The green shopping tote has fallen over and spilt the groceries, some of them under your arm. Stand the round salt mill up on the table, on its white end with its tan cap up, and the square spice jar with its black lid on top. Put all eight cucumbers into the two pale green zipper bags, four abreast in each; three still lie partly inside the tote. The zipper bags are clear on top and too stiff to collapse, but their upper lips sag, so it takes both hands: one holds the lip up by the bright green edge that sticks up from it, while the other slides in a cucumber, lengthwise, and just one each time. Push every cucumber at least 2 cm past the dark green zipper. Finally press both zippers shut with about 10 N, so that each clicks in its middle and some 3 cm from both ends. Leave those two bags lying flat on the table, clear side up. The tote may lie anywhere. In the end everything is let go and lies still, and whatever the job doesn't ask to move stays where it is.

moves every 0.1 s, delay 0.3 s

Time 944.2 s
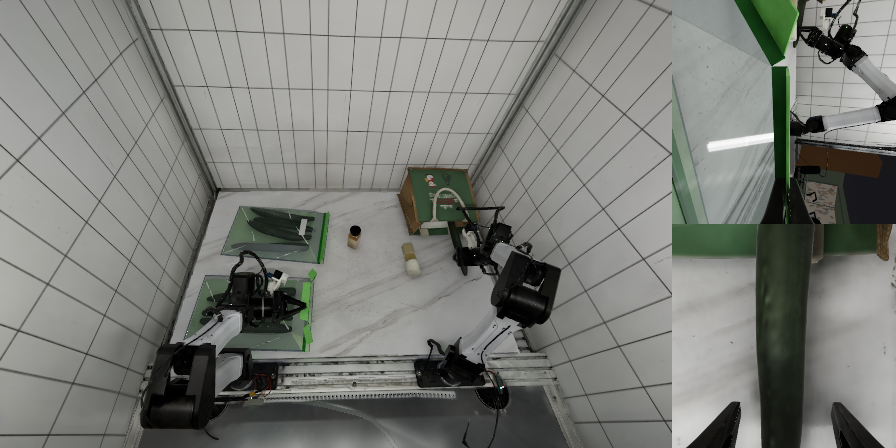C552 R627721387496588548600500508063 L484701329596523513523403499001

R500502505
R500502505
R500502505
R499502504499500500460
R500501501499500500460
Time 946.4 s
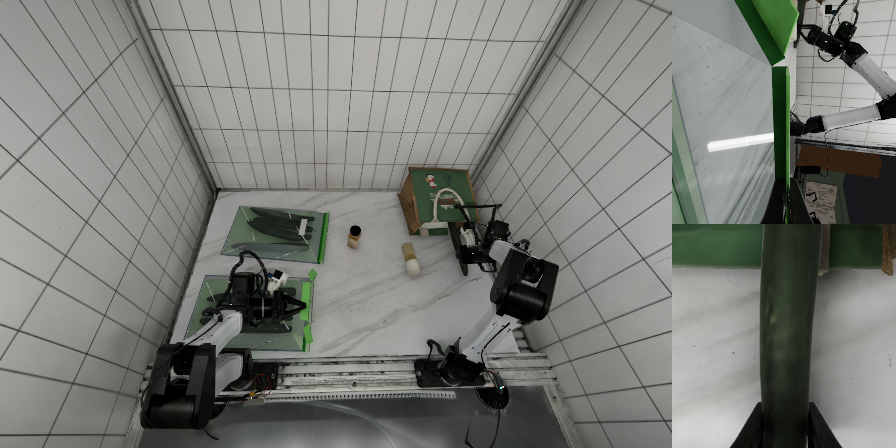C552 R626721388495589545600501509028 L484701329596523513523403500001

R483469424500494502490
R482475422503493502490
R480478426504491503490
R466477448506480503490
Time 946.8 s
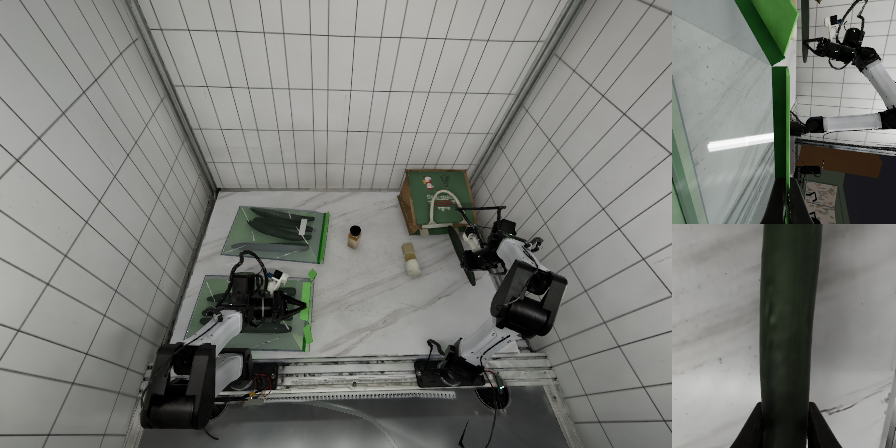C552 R623713370495596529599502510028 L484701329596523513523403500001

R452476466506470503490
R443477485506463503490
R440479492506461504490
R442482494505462504490
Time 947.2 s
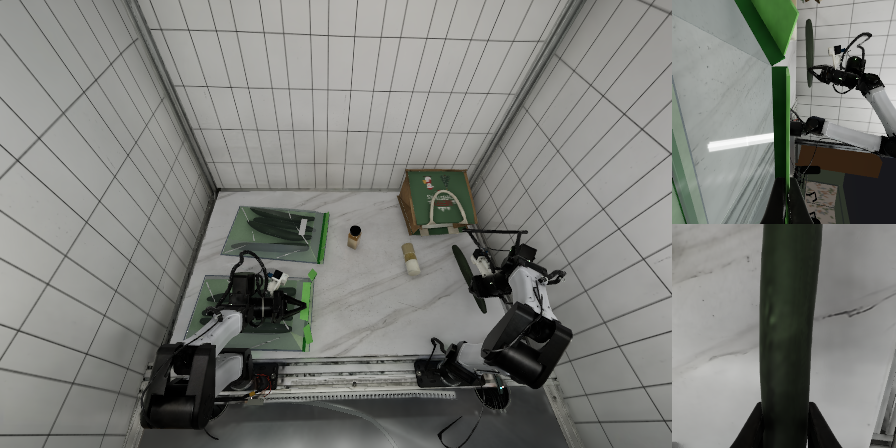C552 R619707346493596528599502516028 L484701329596523513523403500001

R444482496506463503490
R444483500508463503490
R443483503509464503490
R441486506511464503490
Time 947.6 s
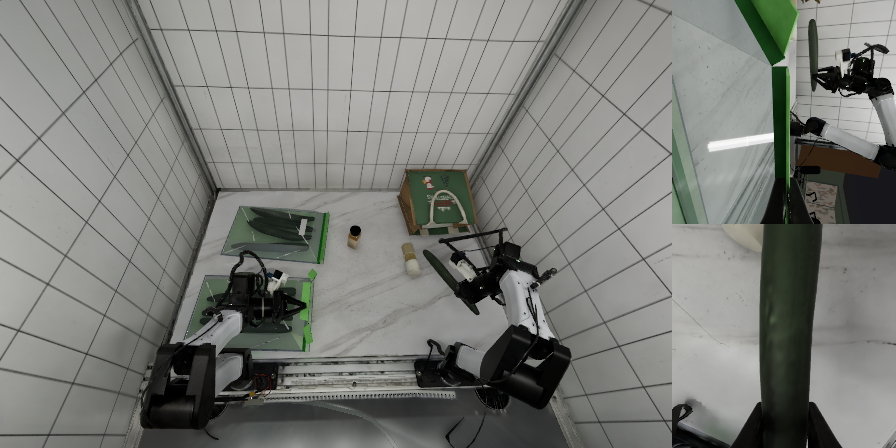C552 R603702342482596522586504552028 L484701329596523513523403500001

R439490507511465504490
R436495506511465505490
R434500506510465506490
R430505507509465507490
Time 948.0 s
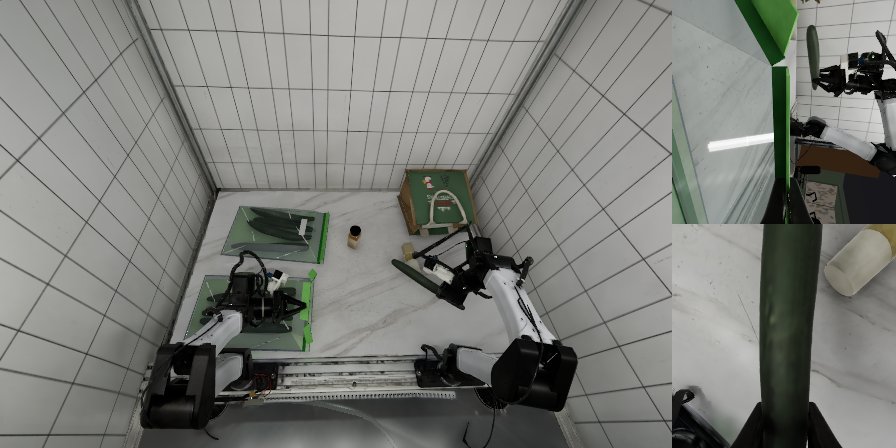C552 R586701341476596515559502580028 L484701329596523513523403500001

R429509508508466507490
R432523509508473508490
R436535509507479509490
R456539501502487507490
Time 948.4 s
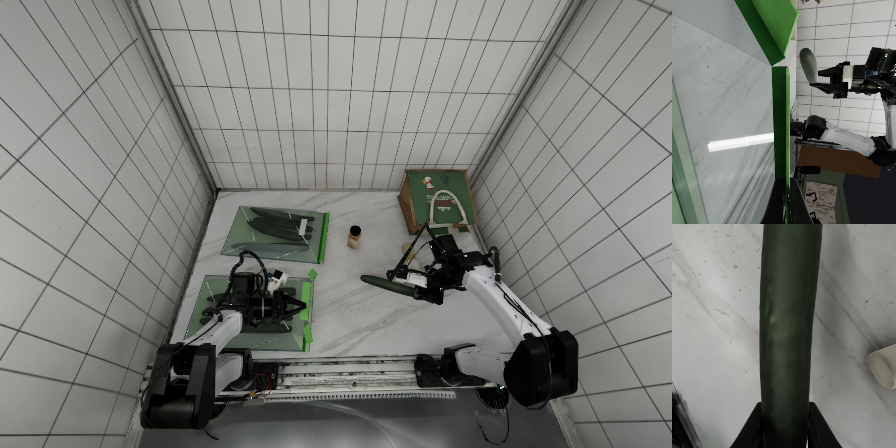C552 R564704340471595507520499598028 L484701329596523513523403500001

R473535492498493505490
R484516496499497506490
R487503500501499507490
R487496503502500508490
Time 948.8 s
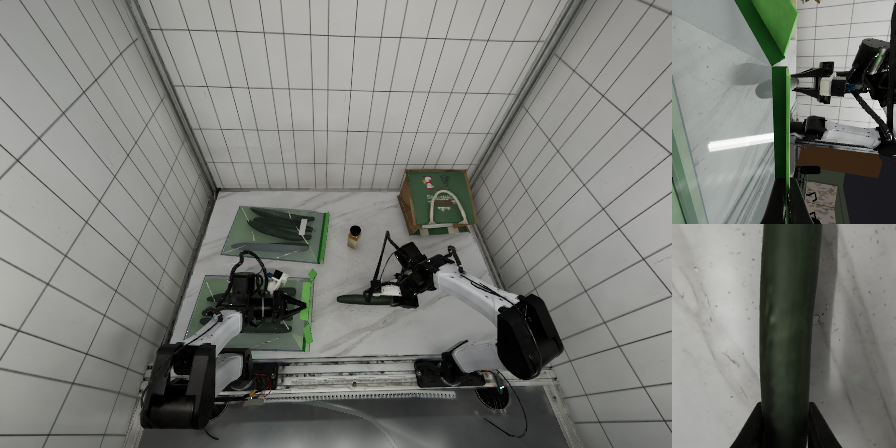C552 R552716338471596500500501600028 L484701329596523513523403500001

R488496501502499508490
R489496500501499507490
R490496499501499507490
R491496498501499506490
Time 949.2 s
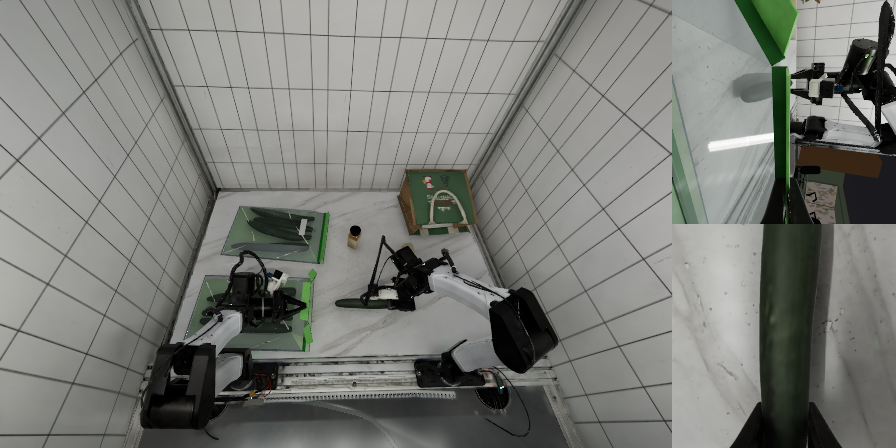C552 R551720338471596499500501600028 L484701329596523513523403500001

R493496498500499505490
R496496499501500503490
R497496501
R499497501
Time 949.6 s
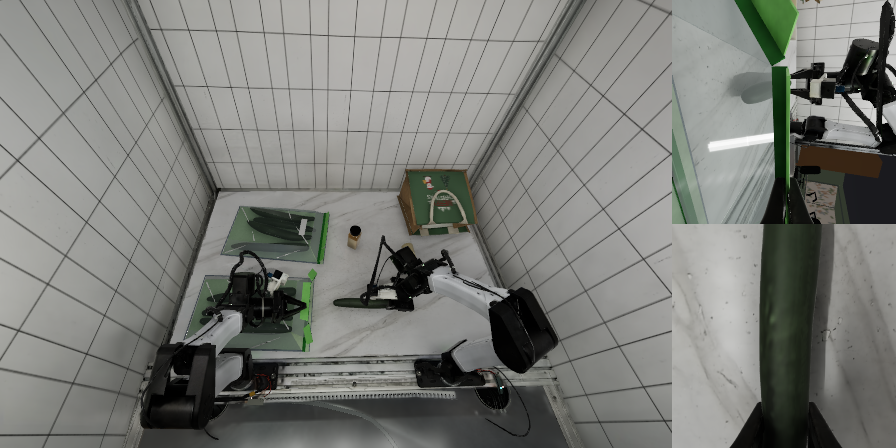C552 R550720338468595499499501600028 L484701329596523513523403500001

hold
hold
hold
hold
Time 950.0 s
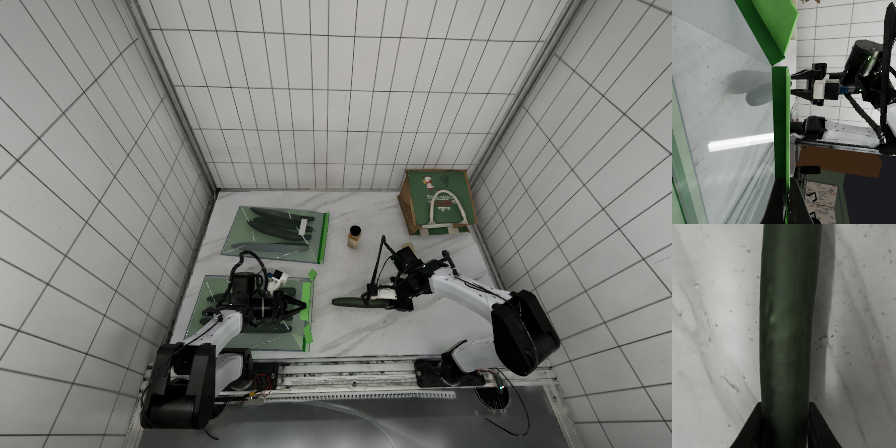C552 R548719338465594500499500600028 L484701329596523513523403500001

R490501505501503500508
R478502511502507500500
R457502511502506503500
R442502512501506505500
R430497515502504512500
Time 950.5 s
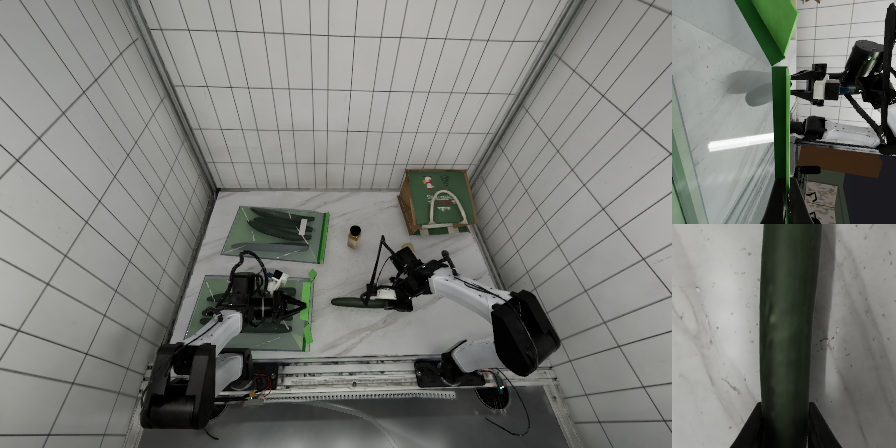C552 R547719337465594500500500600028 L484701329596523513523403500001

R424492517502503518500
R423488518503502525500
R421485518503501529500
R422483517504501532500
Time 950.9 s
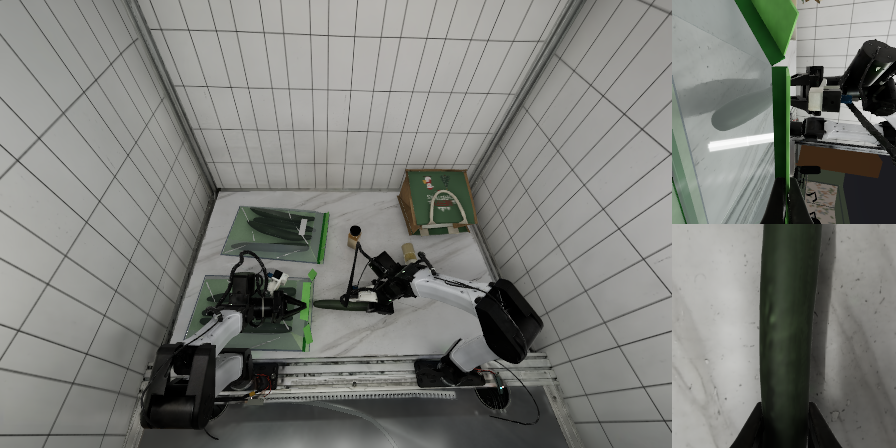C552 R531720336460592498500502600028 L484701329596523513523403500001

R421481517505501534500
R423482515505500534500
R428486512504500532500
R446494510503500524500
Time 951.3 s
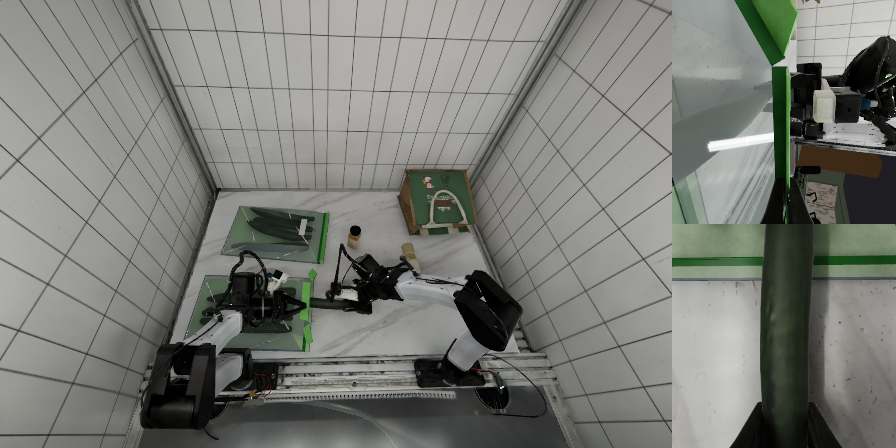C552 R511720337441581498501503600028 L484701329596523513523403499001

R461498509503501516500
R478498509504501509500
R487499509504501505500
R491498509504501504500
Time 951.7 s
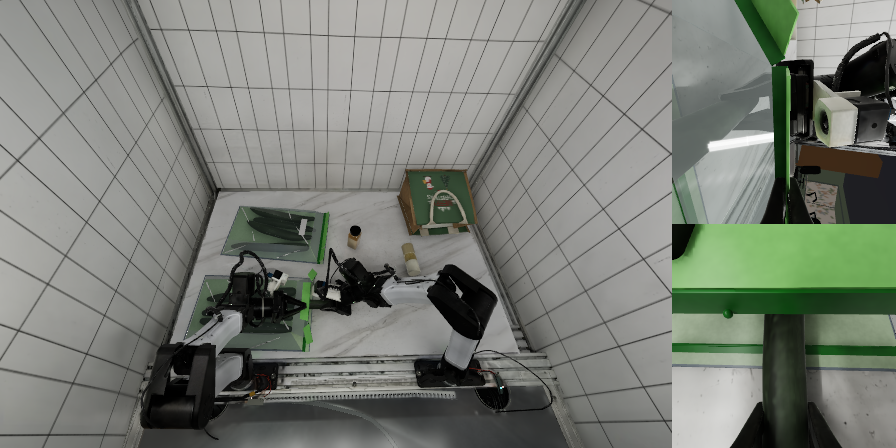C552 R494721337425566497499504600028 L484701329596523513523403499001

R492499508504501503500
R492499508504501503500
R492499508504501503500
R489495509505500505514
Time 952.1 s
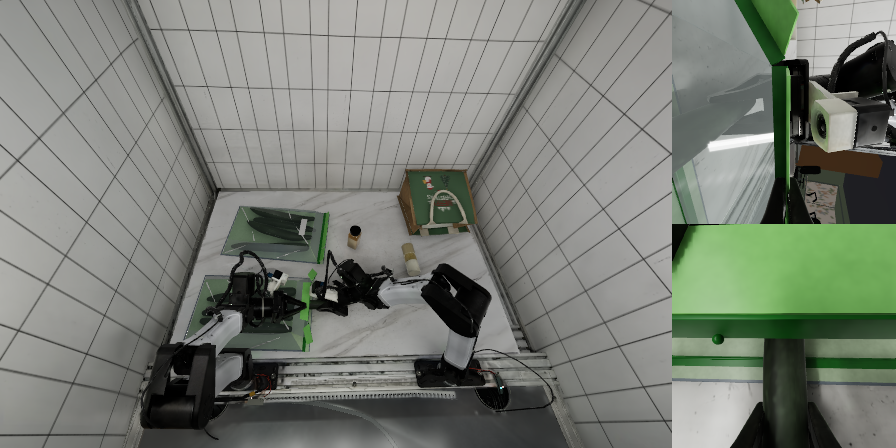C552 R492721337423564497500504600027 L484701329596523513523403499001

R486490509505500508514
R497485508506501513508
R511484507505503516500
R540491503504507517500
R559490505505511519500
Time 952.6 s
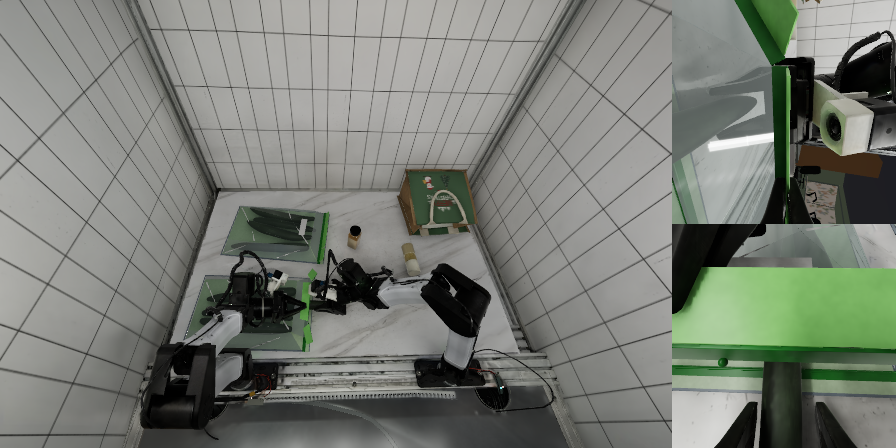C552 R489719338419559498498501600040 L484701329596523513523403499001

R557497507504513513500
R545505508502512506500
R522501510503508503500
R509497509503505502500
